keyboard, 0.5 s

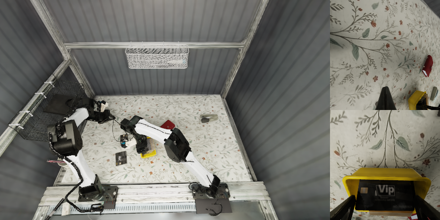R -140 821 371, 8 100 -2, -24 4 97, 84. L -367 787 566, 55 73 40, 80 -60 0, 0. Camera 886, 0 78 63, 100 1 0

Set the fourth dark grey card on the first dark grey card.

R> a34 r7 w20 k5 j18 x3
